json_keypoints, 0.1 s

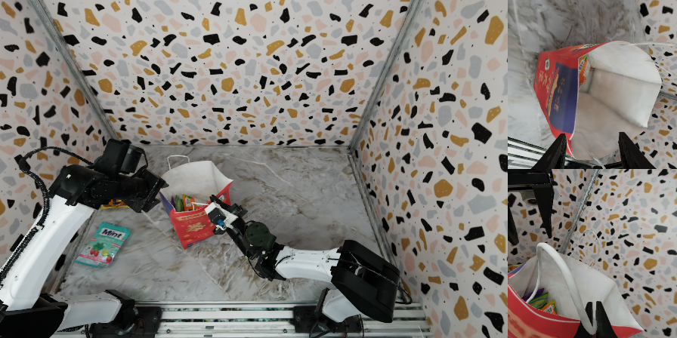R 260 35 286, 75 64 19, 52 -74 43, 4. L 273 185 302, 48 -26 -84, 67 -51 54, 48. Camera -126 -71 888, 64 -1 -77, -1 -100 1
{"right": {"points": [170.0, -41.3, 263.8, 253.5, 43.9, 281.0, 266.3, 25.9, 291.4]}, "left": {"points": [214.7, 215.5, 403.0, 295.3, 167.3, 320.9, 249.7, 202.4, 284.0]}}

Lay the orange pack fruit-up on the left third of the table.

{"right": {"points": [170.0, -41.3, 263.7, 254.2, 43.1, 281.4, 265.7, 26.8, 290.8]}, "left": {"points": [255.9, 162.3, 386.6, 332.2, 117.2, 298.6, 280.8, 149.8, 264.9]}}
